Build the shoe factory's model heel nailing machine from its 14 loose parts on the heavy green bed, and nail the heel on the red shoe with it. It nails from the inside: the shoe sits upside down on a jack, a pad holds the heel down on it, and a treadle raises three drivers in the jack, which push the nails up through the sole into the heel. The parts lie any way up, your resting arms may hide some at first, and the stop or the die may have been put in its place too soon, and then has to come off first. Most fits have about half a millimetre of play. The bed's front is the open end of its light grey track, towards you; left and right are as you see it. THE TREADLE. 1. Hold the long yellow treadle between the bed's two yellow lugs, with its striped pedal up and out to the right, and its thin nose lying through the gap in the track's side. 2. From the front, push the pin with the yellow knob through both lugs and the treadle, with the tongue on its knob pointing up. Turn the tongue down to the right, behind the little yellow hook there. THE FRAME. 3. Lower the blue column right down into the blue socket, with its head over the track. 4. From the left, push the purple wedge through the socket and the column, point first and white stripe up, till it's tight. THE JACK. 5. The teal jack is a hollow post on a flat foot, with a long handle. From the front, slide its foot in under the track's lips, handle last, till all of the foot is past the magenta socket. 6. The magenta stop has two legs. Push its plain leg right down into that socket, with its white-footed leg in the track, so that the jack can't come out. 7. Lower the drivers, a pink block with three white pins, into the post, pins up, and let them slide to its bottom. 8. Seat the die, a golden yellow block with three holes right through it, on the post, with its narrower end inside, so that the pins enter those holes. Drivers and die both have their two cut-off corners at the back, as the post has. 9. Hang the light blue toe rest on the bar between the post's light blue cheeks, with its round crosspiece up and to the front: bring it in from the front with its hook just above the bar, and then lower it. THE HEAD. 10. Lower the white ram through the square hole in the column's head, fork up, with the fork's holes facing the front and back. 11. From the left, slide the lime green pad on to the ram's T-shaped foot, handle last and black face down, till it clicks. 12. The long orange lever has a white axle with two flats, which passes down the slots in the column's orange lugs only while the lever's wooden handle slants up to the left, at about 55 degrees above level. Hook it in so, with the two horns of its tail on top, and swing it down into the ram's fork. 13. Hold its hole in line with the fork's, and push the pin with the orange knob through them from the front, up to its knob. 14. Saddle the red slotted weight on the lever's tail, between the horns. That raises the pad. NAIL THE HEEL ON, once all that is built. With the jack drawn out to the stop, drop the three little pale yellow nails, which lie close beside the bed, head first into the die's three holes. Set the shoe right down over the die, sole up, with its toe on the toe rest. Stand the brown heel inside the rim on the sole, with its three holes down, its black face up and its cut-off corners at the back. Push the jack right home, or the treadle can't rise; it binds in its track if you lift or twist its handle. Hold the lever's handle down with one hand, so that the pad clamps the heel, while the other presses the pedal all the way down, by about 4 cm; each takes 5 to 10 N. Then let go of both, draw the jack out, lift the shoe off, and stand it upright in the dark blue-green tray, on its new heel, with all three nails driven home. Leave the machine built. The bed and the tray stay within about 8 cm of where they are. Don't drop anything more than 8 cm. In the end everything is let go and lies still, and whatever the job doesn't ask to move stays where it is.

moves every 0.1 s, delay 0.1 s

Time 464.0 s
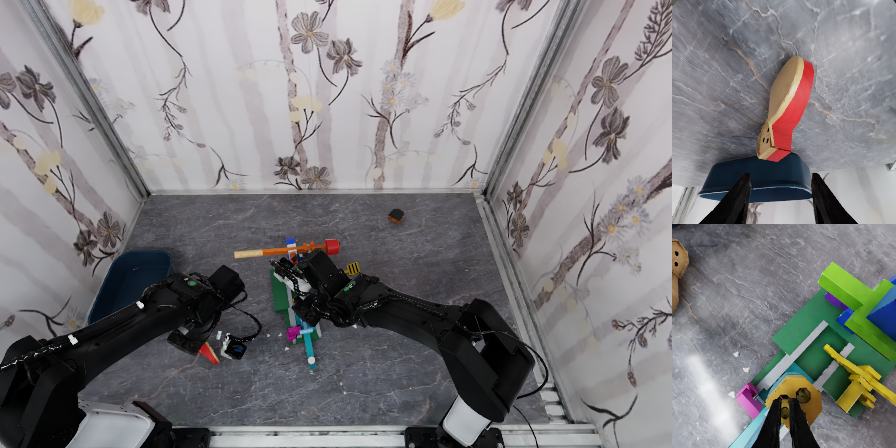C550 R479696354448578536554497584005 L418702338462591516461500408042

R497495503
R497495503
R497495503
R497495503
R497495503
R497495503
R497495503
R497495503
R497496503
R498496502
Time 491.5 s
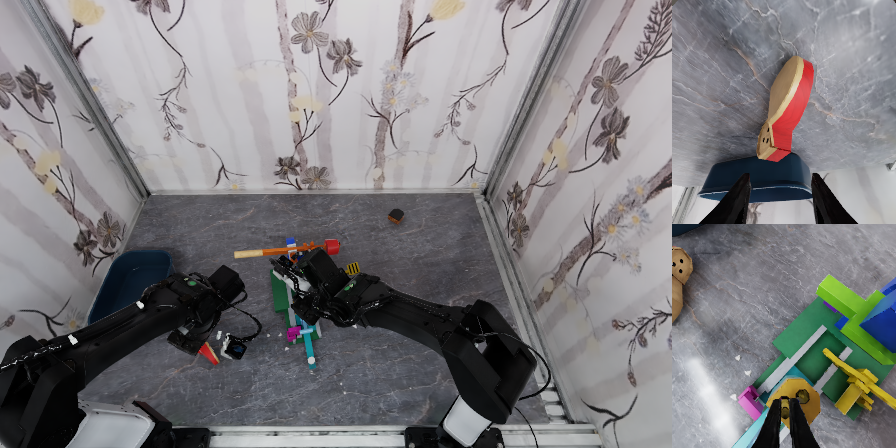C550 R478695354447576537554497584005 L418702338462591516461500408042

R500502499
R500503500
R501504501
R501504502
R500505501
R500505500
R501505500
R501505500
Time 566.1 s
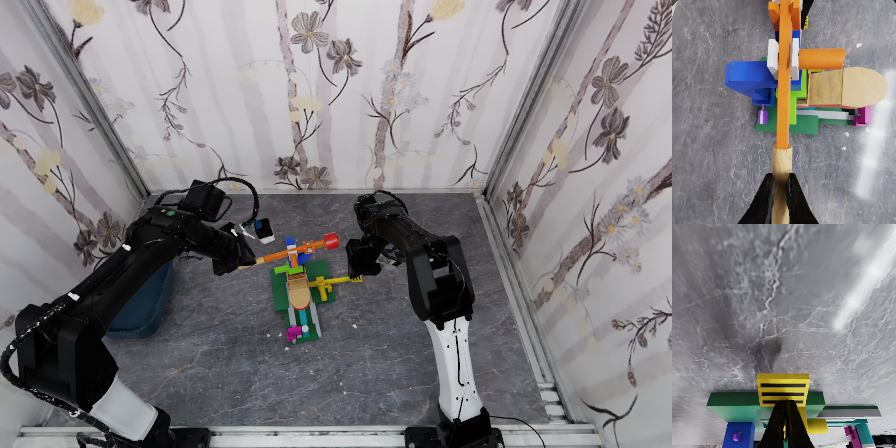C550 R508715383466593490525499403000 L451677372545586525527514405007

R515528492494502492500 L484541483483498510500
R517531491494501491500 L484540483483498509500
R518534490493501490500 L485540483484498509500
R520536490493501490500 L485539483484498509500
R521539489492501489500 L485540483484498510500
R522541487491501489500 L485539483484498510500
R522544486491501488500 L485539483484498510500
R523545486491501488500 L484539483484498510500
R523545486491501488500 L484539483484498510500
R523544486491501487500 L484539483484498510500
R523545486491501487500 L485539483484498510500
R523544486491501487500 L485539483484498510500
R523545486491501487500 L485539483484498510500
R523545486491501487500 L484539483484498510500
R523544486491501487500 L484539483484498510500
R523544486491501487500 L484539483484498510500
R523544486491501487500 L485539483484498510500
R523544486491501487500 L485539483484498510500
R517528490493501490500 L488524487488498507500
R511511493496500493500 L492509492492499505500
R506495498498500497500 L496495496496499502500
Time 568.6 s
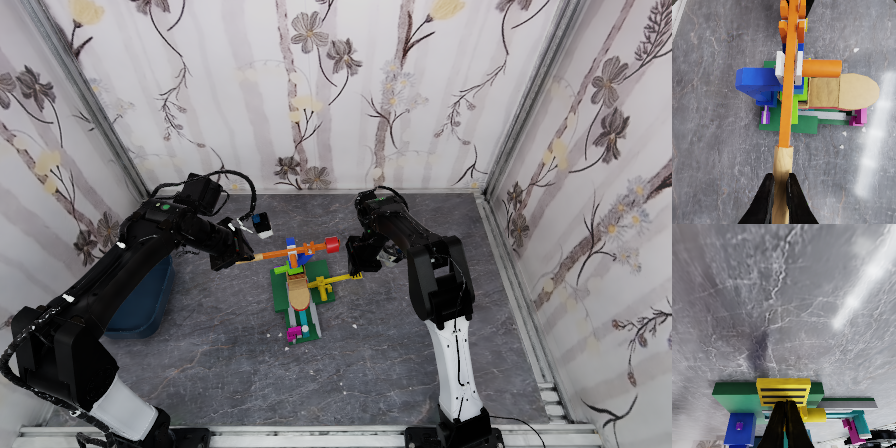C550 R508710385465593491525500403000 L451669373546585527527515405007

R540445487496501489500 L491464484487494494500
R553458483496500485500 L490484478481493492508
R560465485499498484500 L490496478479491491508
R560469488502496484500 L492501480480491491505
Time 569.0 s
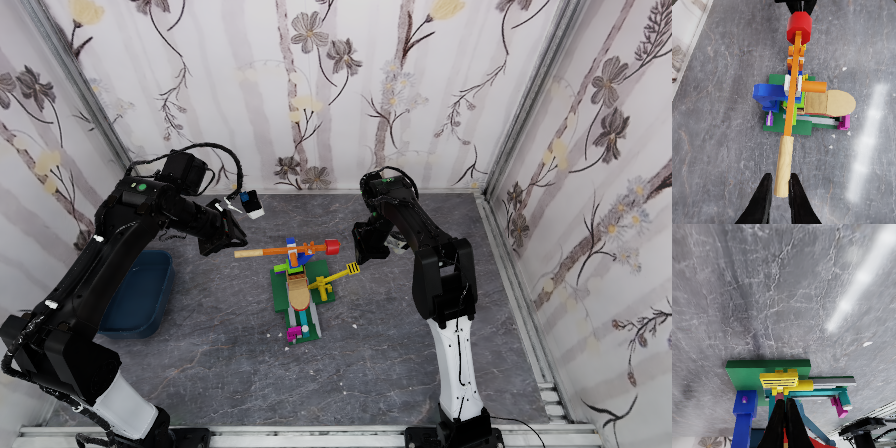C550 R515699384472595488526496403000 L450657371549583525532509406012

R543472492503496488500 L496501486485494493500
R540470493506492491500 L496500488486493492511
R542469494508489492500 L496499488485493490511
R545467494510487493500 L495499488484492490506
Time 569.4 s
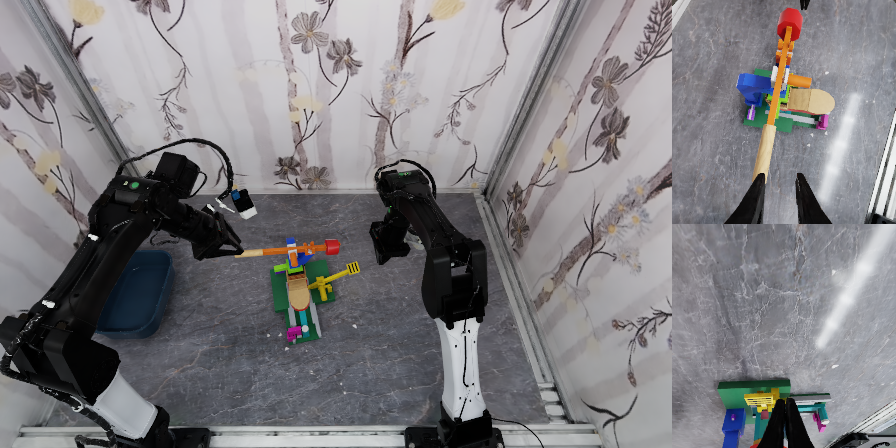C550 R527696382482598488530493405000 L448657367554583517538495408022

R541465483509483498500 L495500485482490488510
R531466474507479502500 L496501483479489486510
R514468467506477508500 L496502481477488485515
R500469466506476513500 L496499480477487484510
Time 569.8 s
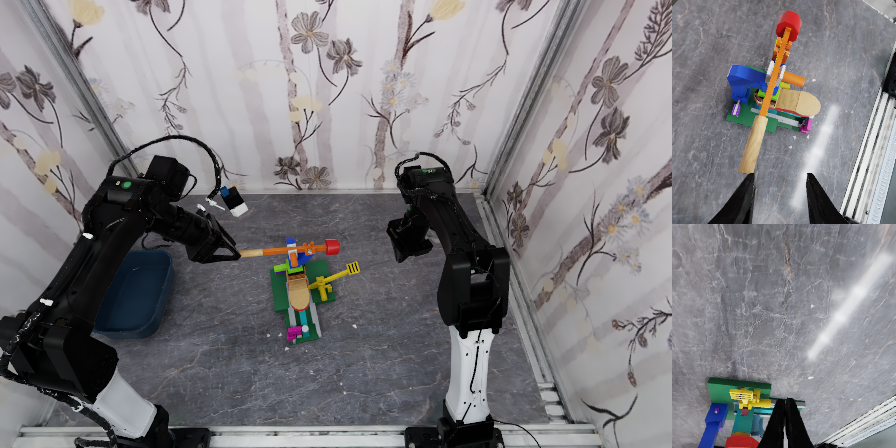C550 R538689378484598492544500410000 L446658364560579511546477414036

R490472475509478516500 L497497480477487484513
R484474485513480517500 L497494480478487483509
R481475495517483518500 L497492481478487482513
R479475502520484518500 L498491482478487482509
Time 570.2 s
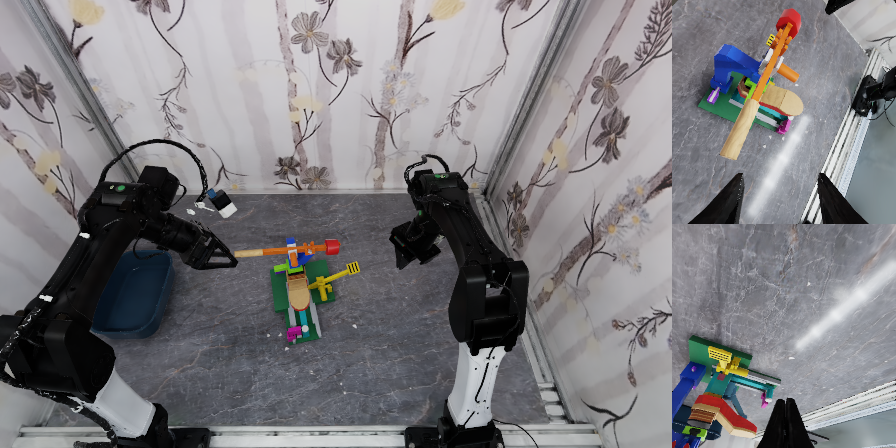C550 R536684370472596493562512422000 L444659360569572505552455427053

R477472506522485519500 L498491483478487482513
R477471508523485519500 L499491484478487482509
R476470508524485519500 L498491485478487482506
R475469507524484518500 L498490486479487481500
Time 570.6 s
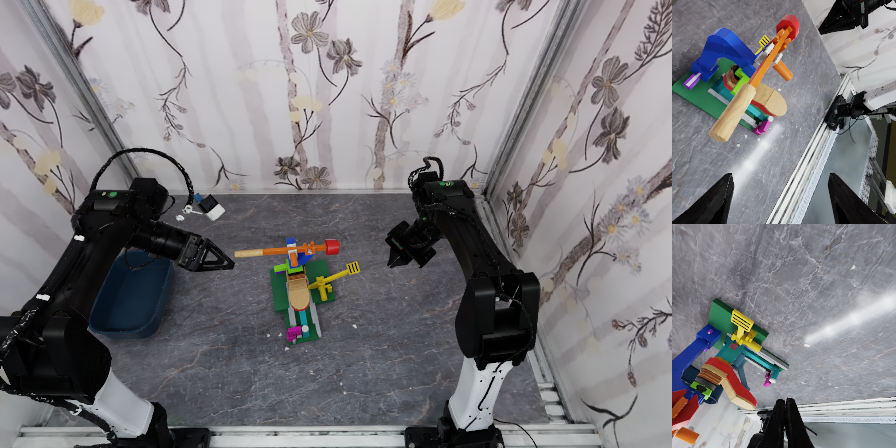C550 R530680369457590501568533435000 L443660357578562502553435445068

R475468506525484518500 L497490488479486481500
R475467506526484518500 L497490489479486481500
R475466504526484518500 L497489491479486480500
R475465504527484518500 L497489492479487480500
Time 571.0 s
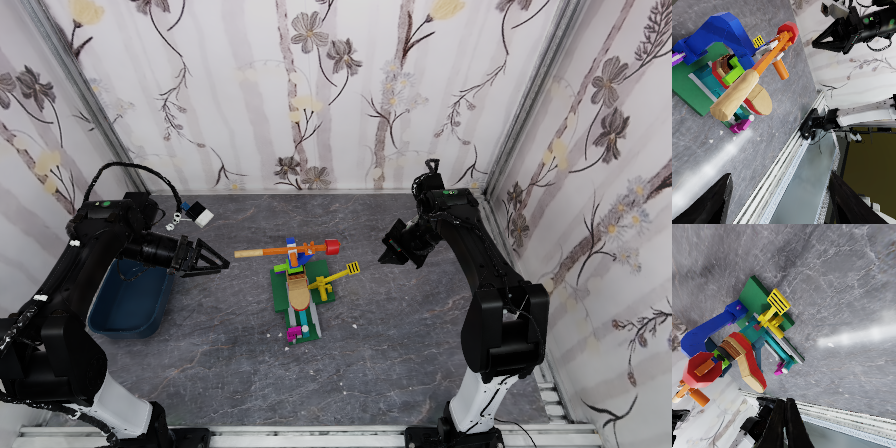C550 R525676370444582509569553452000 L441660355586551502548419465069

R480469504522488514500 L498489494485490484500
R481469502521488513500 L498490494486491485500
R482470502520489512500 L498490494486491486500
R483471500520489512500 L497491495486491486500
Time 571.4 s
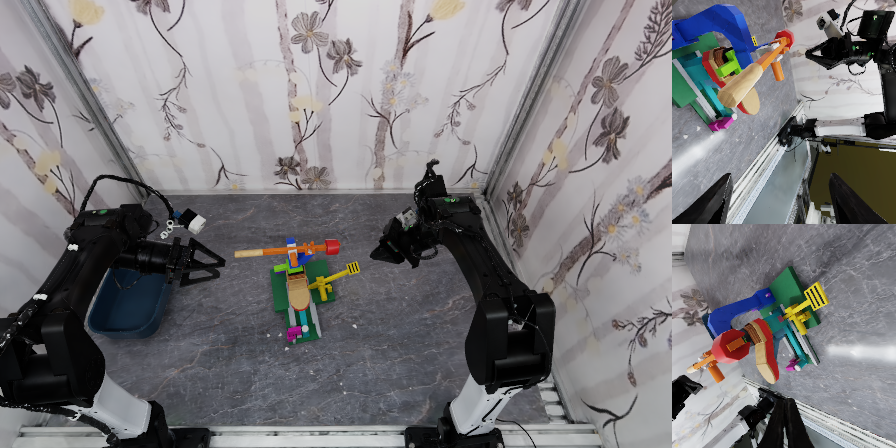C550 R520673370433573514567567469000 L440661354592540504540410482069

R487473500517491509500 L498491496489493489500
R488473500516492509500 L498492496491494490500
R489473499516493508500 L498493496491494490500
R489474498516492509500 L497494496490493490500
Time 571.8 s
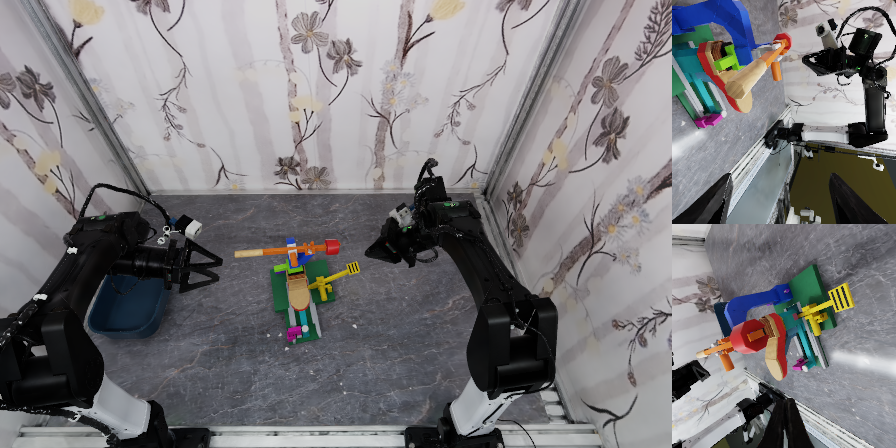C550 R517671370428567516564574480000 L439661353594534506534406493069

R489473497516492509500 L497494497490493490500
R488473498516492509500 L497494497490494490500
R490476498514494508500 L497493498493495491500
R492477499512495506500 L498493498494496493500
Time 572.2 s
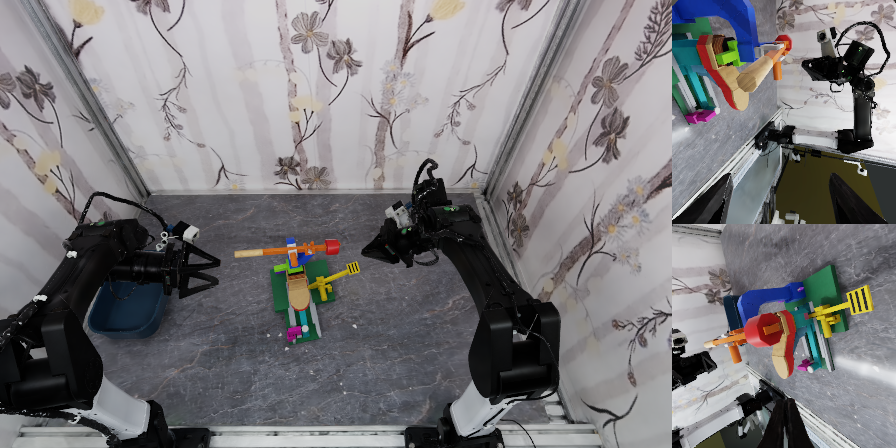C550 R515669369424562517562578489000 L439662352595530508530404501069

R495478500510496505500 L499493498495497494500
R496479500509497504500 L499493498495497494500
R496480500509498504500 L499493498496497495500
R497480500508498504500 L499494498496498495500
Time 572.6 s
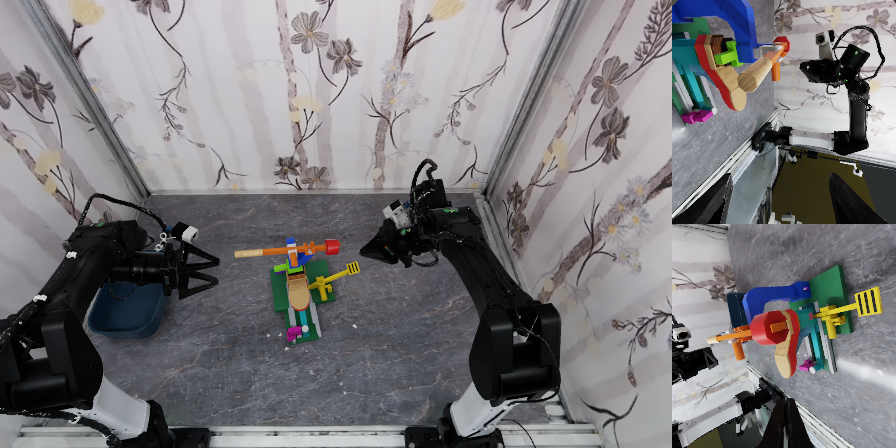C550 R515668369422561517561579492000 L439661352596528509528404502069

R497482500507498504500 L499494498496498496500
R498488500505499503500 L500495498498499497500
R499494502503499501500 L500497498
R500497502
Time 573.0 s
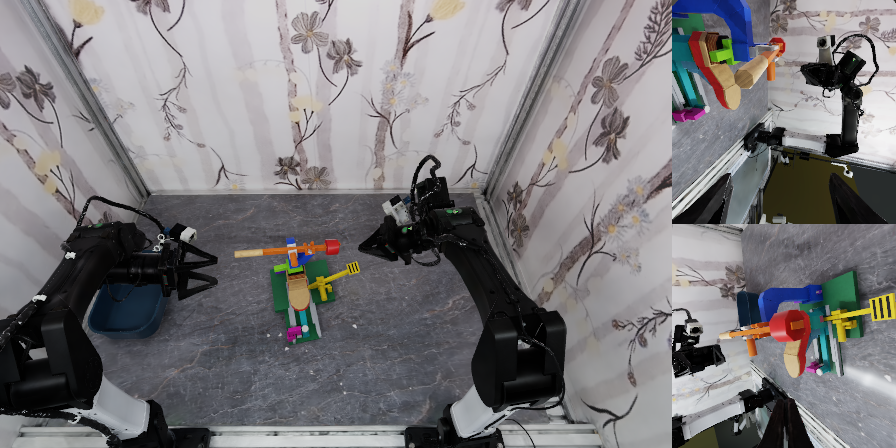C550 R514664369420557519558582498000 L438660352596524510524403506069

hold
hold
hold
hold
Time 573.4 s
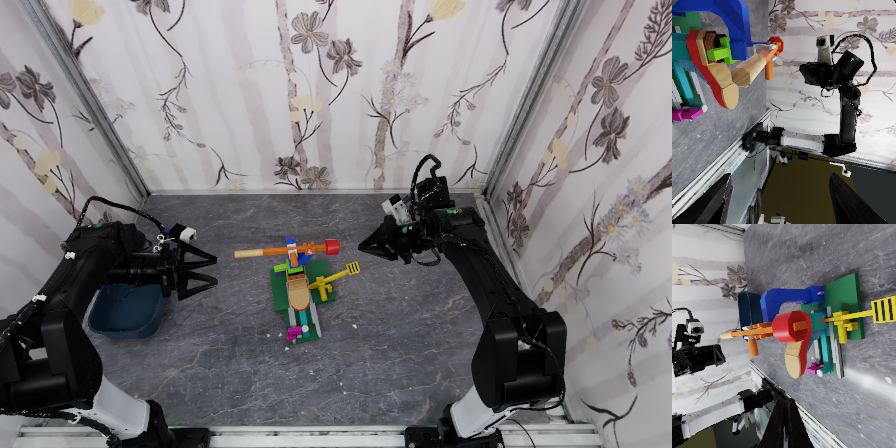C550 R514664369420557520558582500000 L439660351597524510523403506069

hold
R495497497505496503500
R490493494511492506500
R486490490516488509500
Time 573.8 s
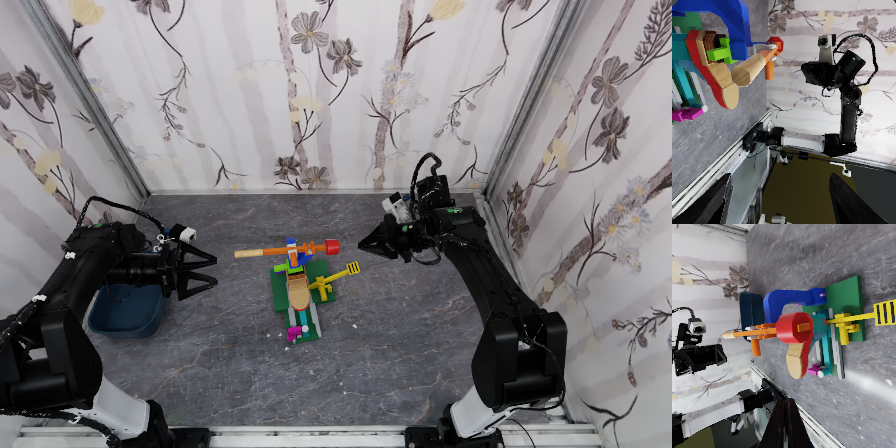C550 R513663369419555520557582503000 L439660351597524510523403506069

R483488486519485511500
R483487485522484511500
R483488485523484511500
R485490485524484511500
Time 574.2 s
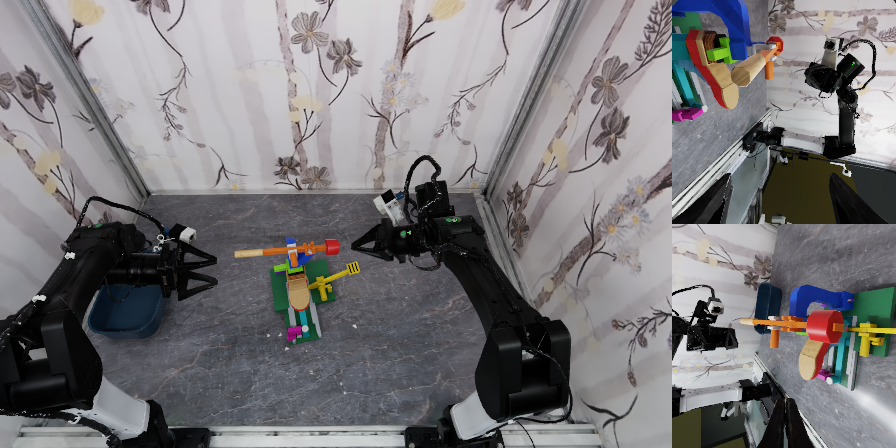C550 R509660366412544518547585524000 L439660351597524510523403506069

R485490484524484511500
R486492484524484510500
R487493483525484510500
R488496482525484510500
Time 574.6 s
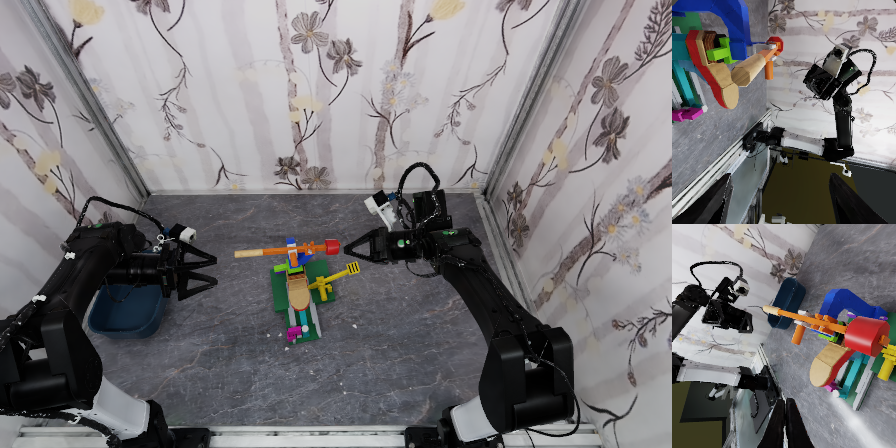C550 R505658362406532512534581548000 L439660351597524510523403506069

R489499481525485510500
R489502481526485509500
R490504481526486509500
R490508482527487508500
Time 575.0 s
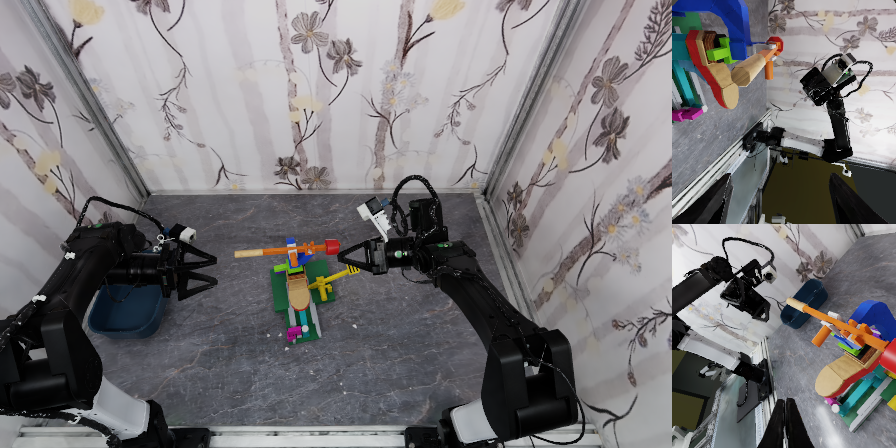C550 R502658357402522504519569569000 L439660351597524510523403506069

R491512482527487508500
R491517483528488507500
R491522484528489507500
R491533488528491505500
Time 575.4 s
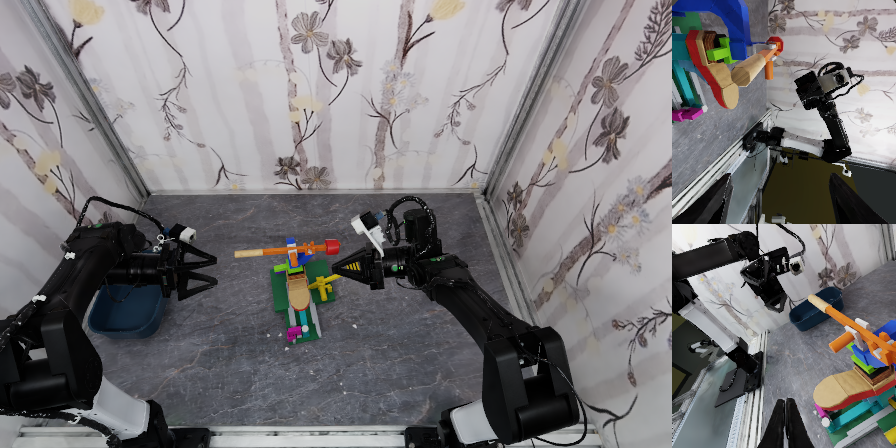C550 R499662353401515497504550586000 L439660351597524510523403506069

R490541491528493503500
R493535496521495502500
R493539499518498499500
R493542502516500498500
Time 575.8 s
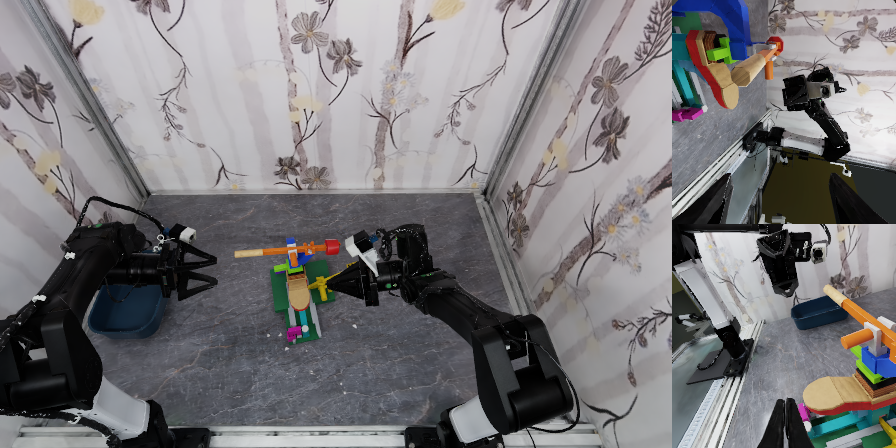C550 R496671350401513492496528596000 L439660351597524510523403506069

R492552502516501496500
R494544502510503496500
R495544505509505494500
R495544506510506493500
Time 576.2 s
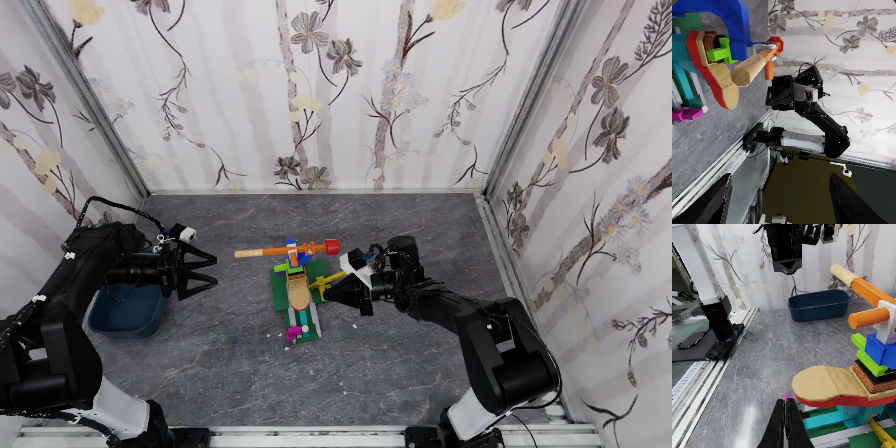C550 R494682350401515491494514599000 L439660351597524510523403506069

R494554507509507491500
R497547505505506492500
R497546506505507491500
R496546506506507491500
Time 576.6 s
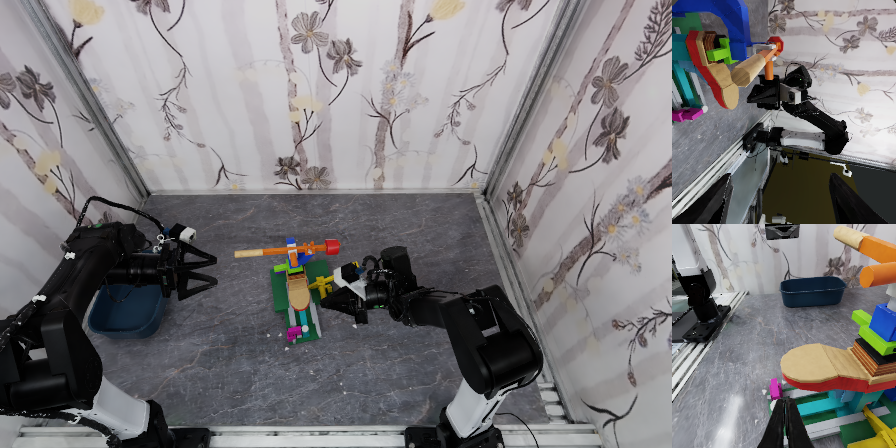C550 R492693351402521495497506600000 L439660351597524510523403506069

R494555505505507489500
R496546503502506491500
R492538503502506492500
R489531503503506494500
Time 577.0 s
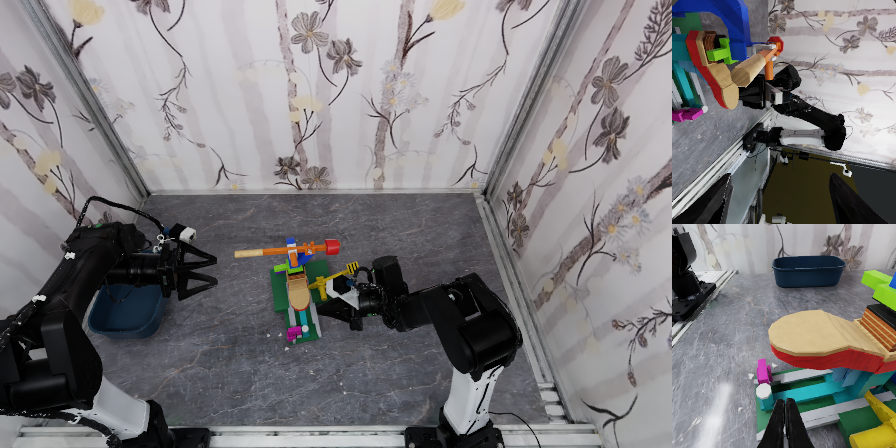C550 R490704352404528499499501600000 L439660351597524510523403506069

R486532502502505494500
R489530502500505494500
R491523503499506496500
R491516505499506497500
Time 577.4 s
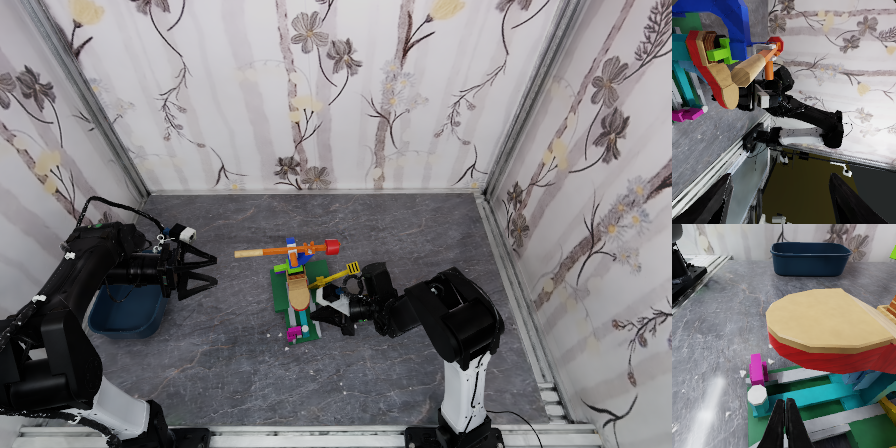C550 R485711352405532500499497600000 L439660351597524510523403506069

R491513505498505498500
R492511505497505498500
R492510505498505498500
R492511504498505498500
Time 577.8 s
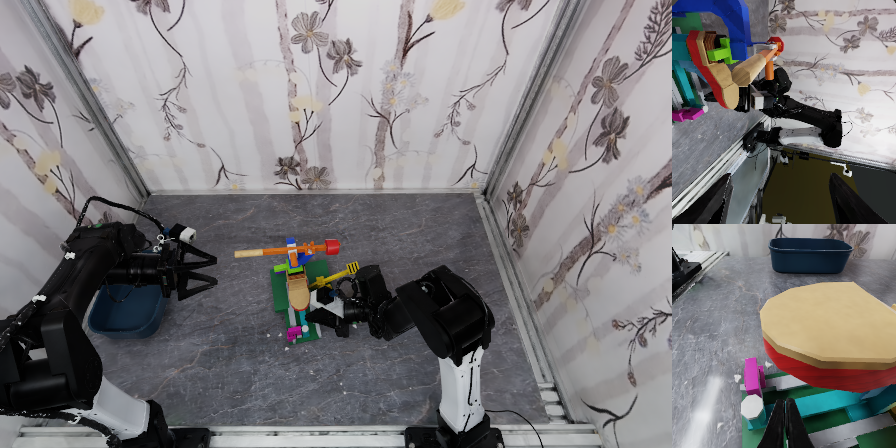C550 R482713352405532501500496600000 L438660351597524510523403506069

R492511504497504498500
R495511504497504498500
R498509505497505498500
R500509503497505498500
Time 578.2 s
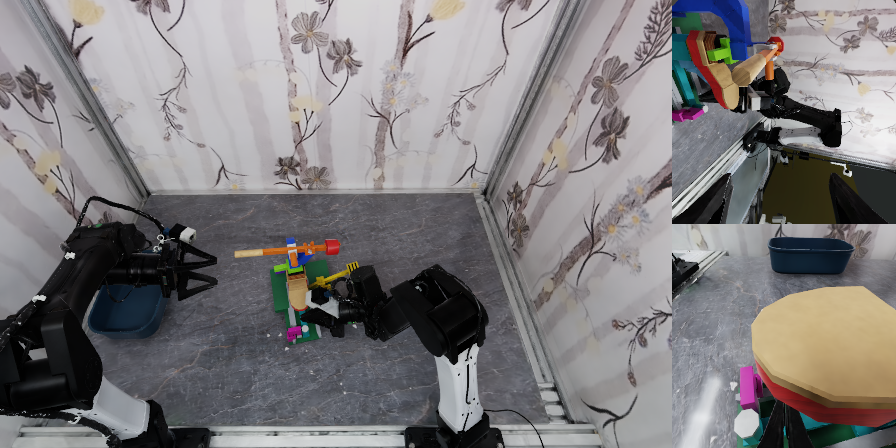C550 R480714352405532501500496600000 L438660351597524510524403506069

R501509503497504498500
R501510502497504498500
R501510502497504498500
R501509501497503498500
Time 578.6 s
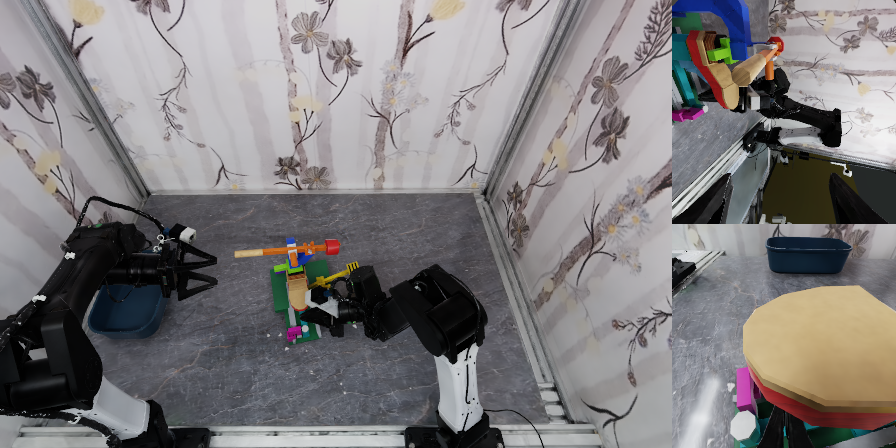C550 R479714353406533502501497600000 L438660351597524510524403506069

R501505500498502499500
R501503500
R501502499
R501502498
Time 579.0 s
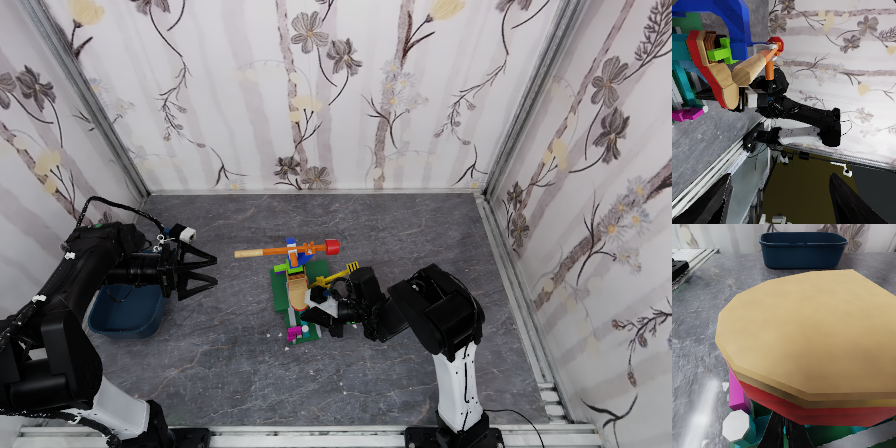C550 R479715354406534504504498600000 L438660351597524510524403506069

R501502498
R501502498
R501501498
hold
hold
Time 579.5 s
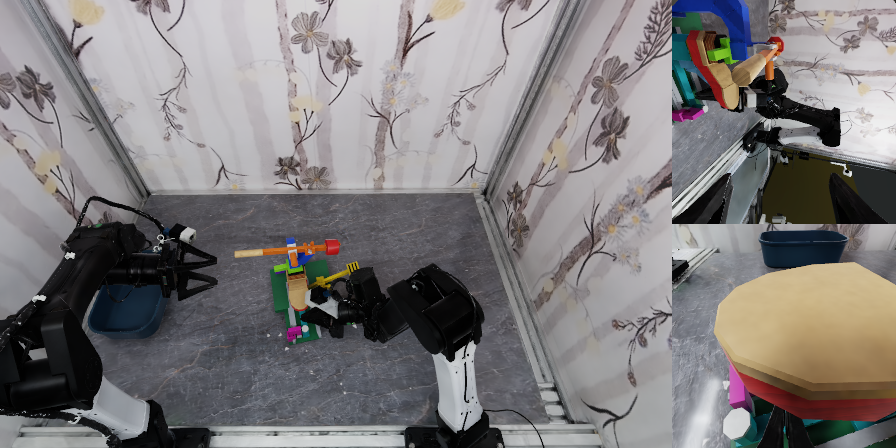C550 R480716353406534504504499600000 L438660351597524510524403506069

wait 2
R501500497
R503500495
R503500494
R503497495
R501495496
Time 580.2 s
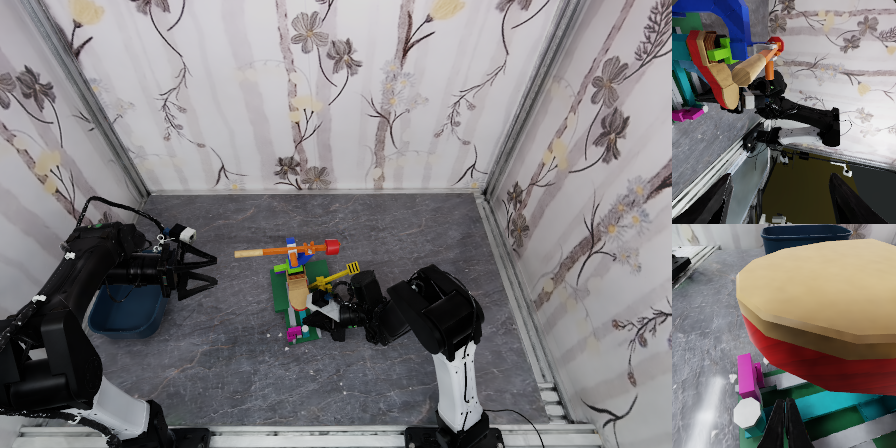C550 R481718351406535504504501600000 L438660351597524510524403506069

R500493497
R500492497
R499491497503500502500
R500490495503500502500
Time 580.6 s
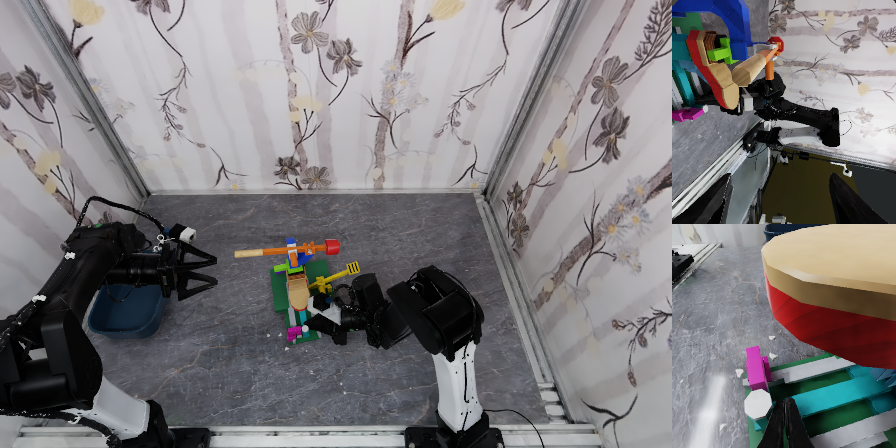C550 R482719349407536503504501600000 L438660351597524510524403506069

R499489495503500502500
R499489495
R499489493
R499490490
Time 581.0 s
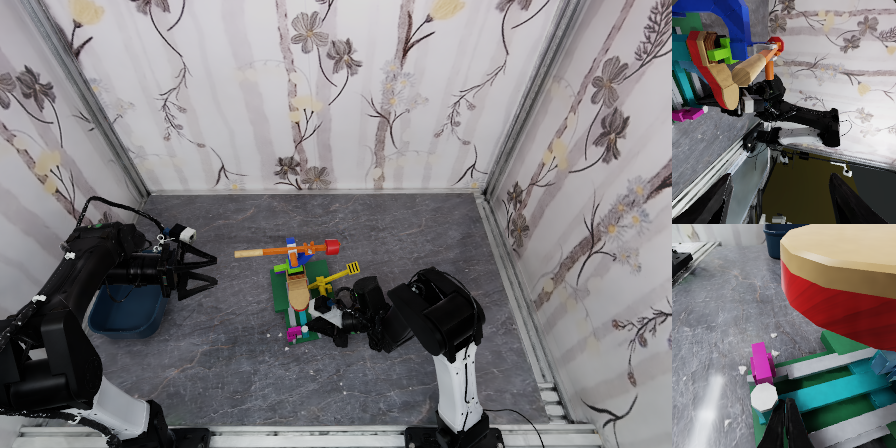C550 R482719349407536505505500600000 L438660351597524510524403506069

R499490489
R498490487501497502500
R497490485500497502500
R497491484500496502500
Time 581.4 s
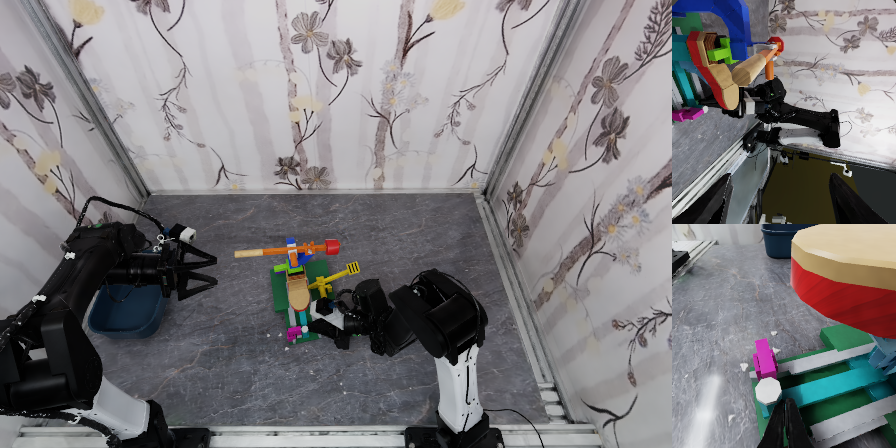C550 R484719348407536508508498600000 L438660351597524510524403506069

R497491482499495503500
R496491480499494503500
R496491479499494503500
R495489481500494503500
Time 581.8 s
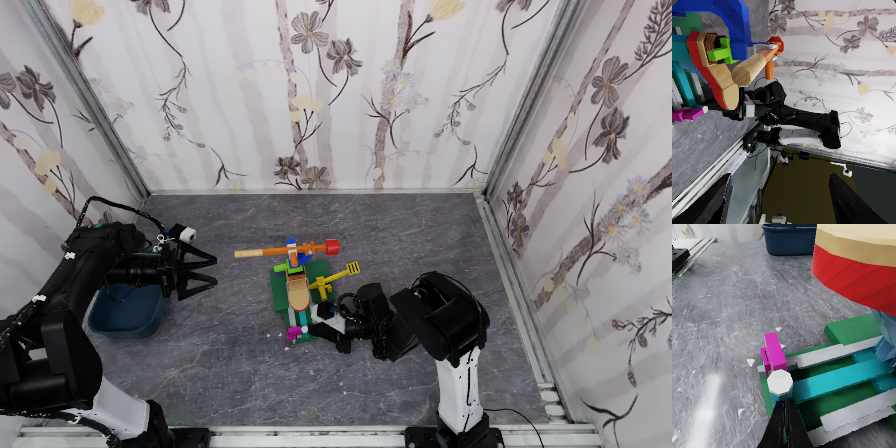C550 R484719345407537508508499600000 L438660351597524510524403506069

R496486487502496504500
R498486492502498504500
R499487493502499504500
R499487493502499503500
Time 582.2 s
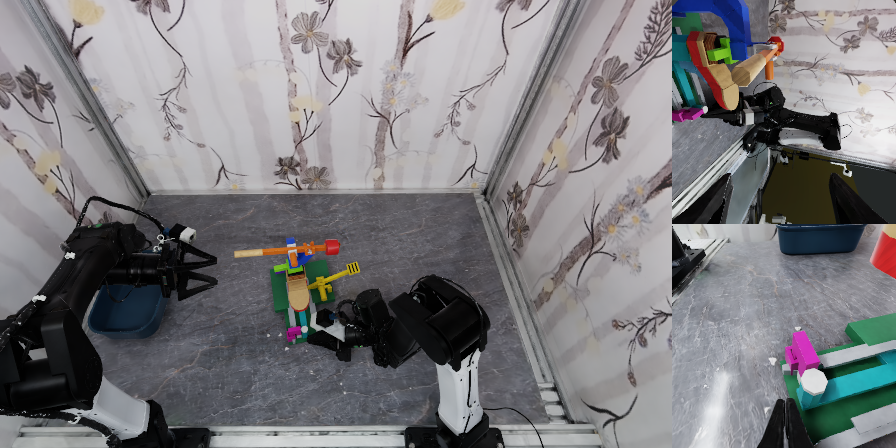C550 R484719340407537504505501600000 L438660351597524510524403506069

R499487494503499503500
R499487494503499503500
R499489494503499503500
R499490495502500503500
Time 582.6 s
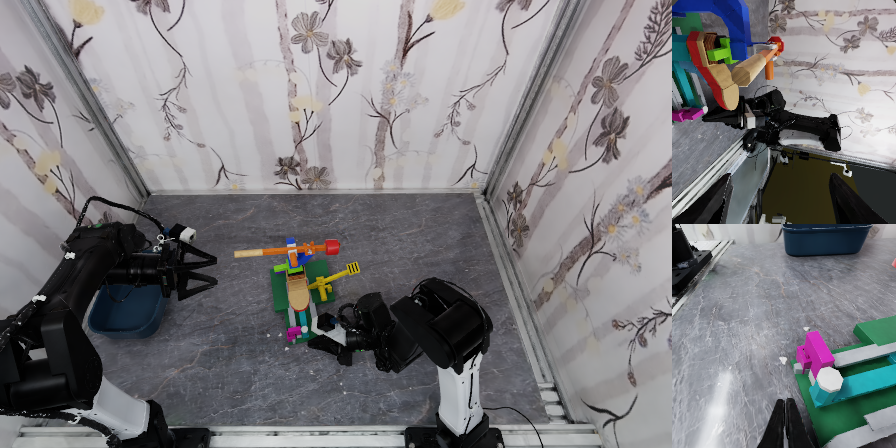C550 R485719337407536503504501600000 L438660351597524510524403506069

R499490495503500503500
R499489496503500503500
R499489497503501503500
R499488497503501503500
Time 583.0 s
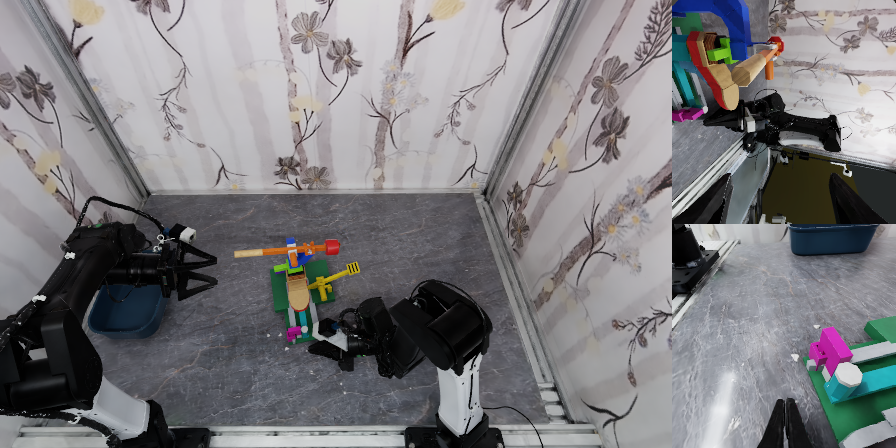C550 R485719334407536502503502600000 L438660351597524510524403506069

R499489496503501502500
R499489498503501502500
R499490498504501502500
R500491498503501502500
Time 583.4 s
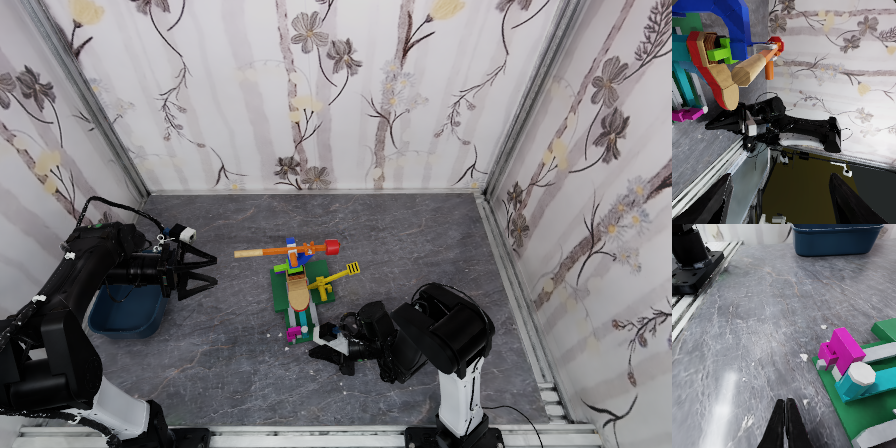C550 R486718331407536502503502600000 L438660351597524510524403506069

R499491499503501502500
R498490502503501502500
R497490505503502503500
R498490505503501502500
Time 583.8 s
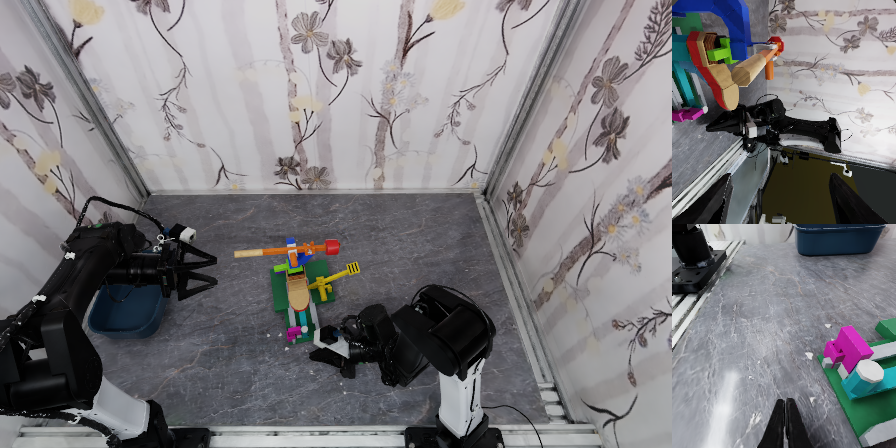C550 R486718330407536502503501600000 L438660351597524510524403506069

R498491504503501502500
R498492503502501502500
R498494503
R499496502
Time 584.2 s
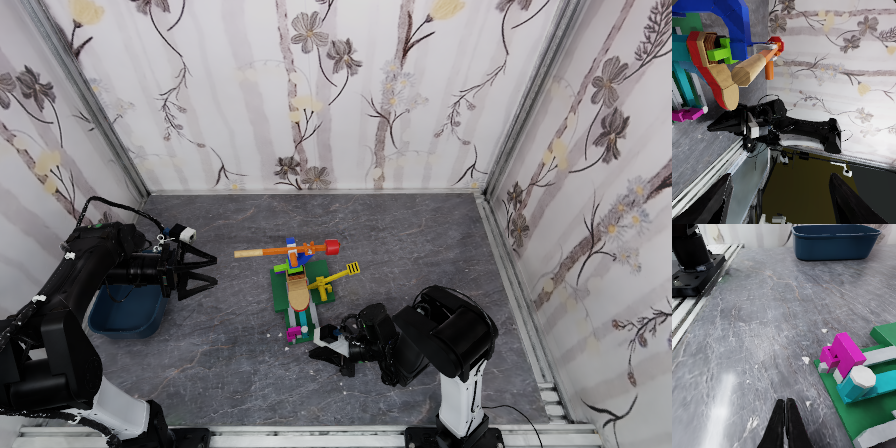C550 R486717331406535503503500600000 L438660351597524510524403506069

R499497502
R499498501
hold
hold
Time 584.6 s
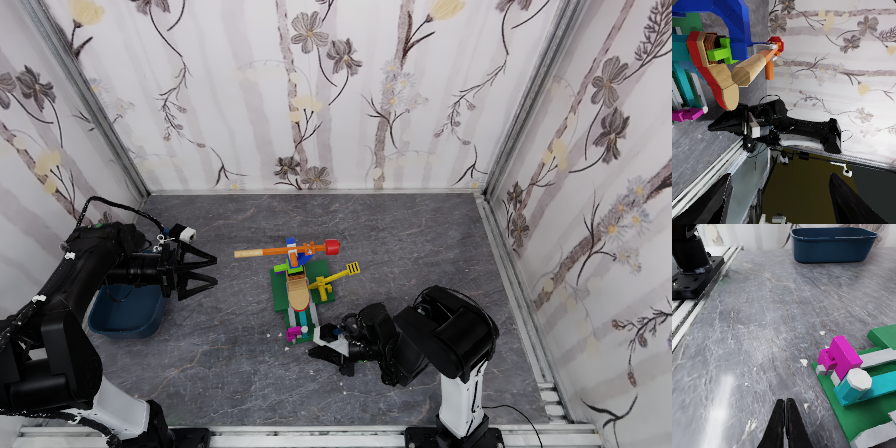C550 R485716331406534504504499600000 L438660351597524510524403506069

hold
hold
hold
R502488505503498500514
R503475510506496501507
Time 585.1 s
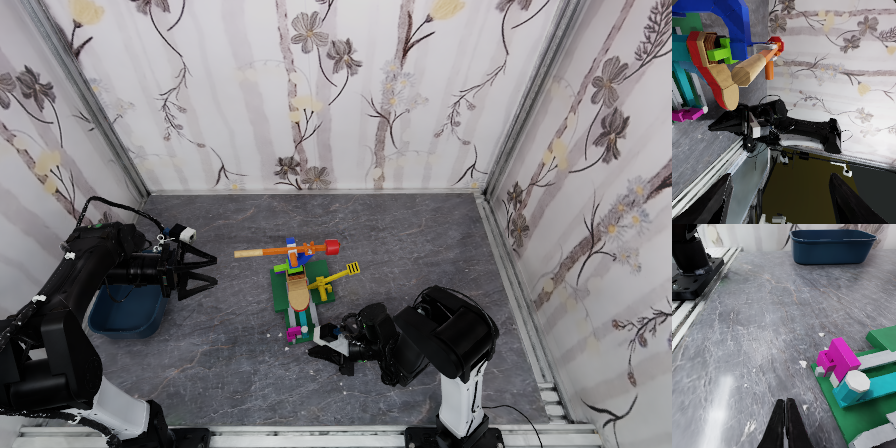C550 R485716331406534504504499600001 L438660351597524510524403506069

R507469521506491501525
R511473529504487501519
R514489523499486498513
R511514511493486497500
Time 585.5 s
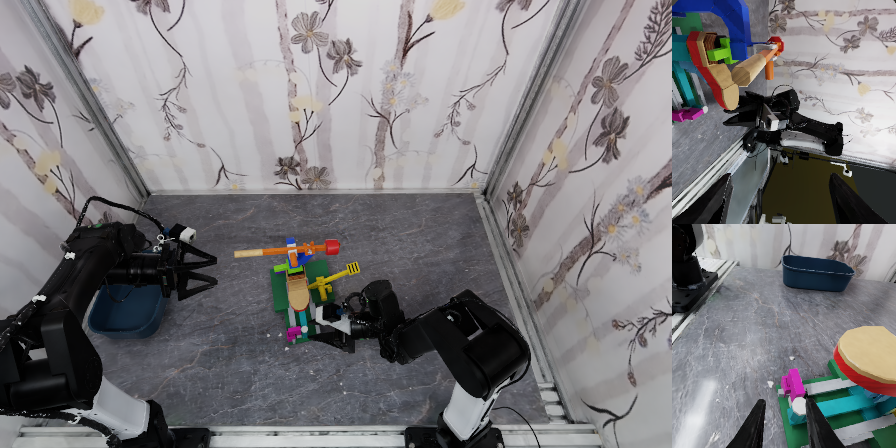C550 R486704342404529504501487599027 L438660351597524510524403506069

R506530501489486497500
R503536500487488498500
R498529497489491499500
R494517496493494500500
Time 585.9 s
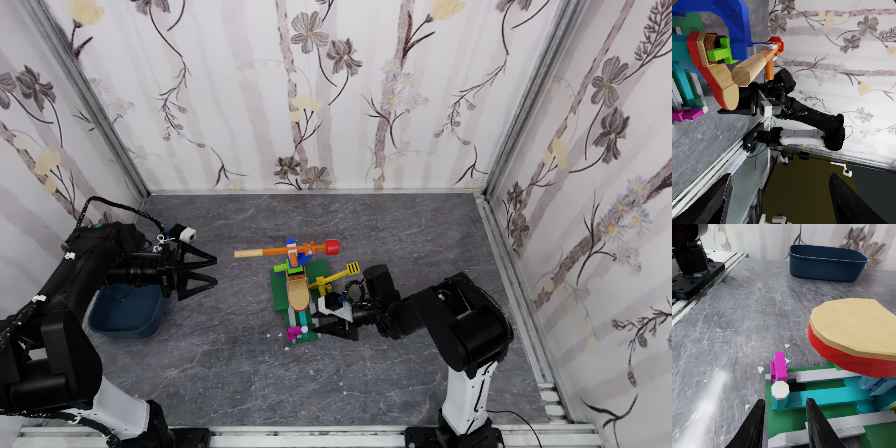C550 R487710347405532494491493599027 L438660351597524510524403506069

R491512493495495501500
R490510494496496501500
R492507496497497501500
R493505498497498501500
